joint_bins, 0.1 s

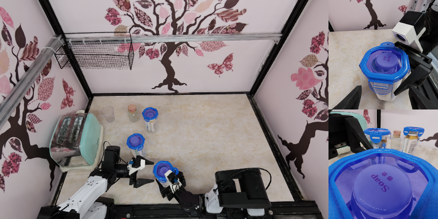R joints 87 112 25 73 47 8, 146 58 85, 78 61 -17, 62 -78 3, 76. L joints -10 58 14 -5 72 50, 148 117 130, 3 -97 -23, -100 -2 -5, 72. Camera -124 55 875, 64 0 -77, -2 -100 -1

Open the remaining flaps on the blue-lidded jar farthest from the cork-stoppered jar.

128 128 128 128 128 128 177 128 128 128 129 128 127 199
